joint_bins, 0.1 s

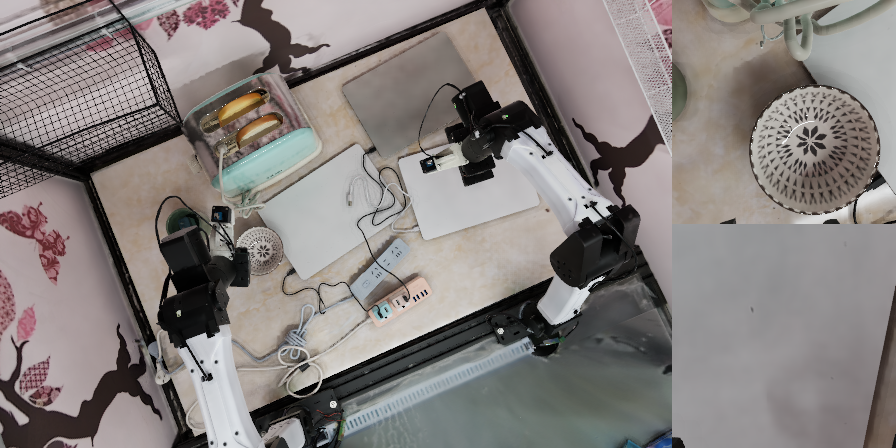R joints 3 123 102 -70 0 -81, 410 -280 73, -1 1 -100, 100 -9 -1, 92. L joints -2 103 96 -64 8 22, 405 262 178, 30 -13 -94, -43 -90 -1, 34. Camera 327 70 959, 7 -3 -100, -39 -92 0

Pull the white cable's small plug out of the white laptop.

128 128 128 128 128 128 247 122 127 127 127 129 131 91
